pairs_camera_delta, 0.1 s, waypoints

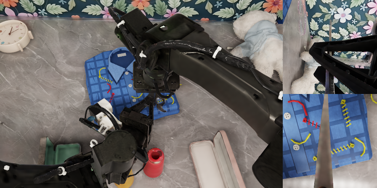R 32 -20 657, 0 26 97, 100 0 0, 43. L 17 21 616, 39 -72 57, 1 -62 -79, 8. Camera 702, 1 -52 -85

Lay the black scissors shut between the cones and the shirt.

R: position x=+1 y=-4 z=-7 rotation rx=+0.6 ry=-0.4 rz=+0.7 grip=-43 | L: position x=+0 y=-1 z=+0 rotation rx=-0.3 ry=+0.1 rz=-0.6 grip=-8
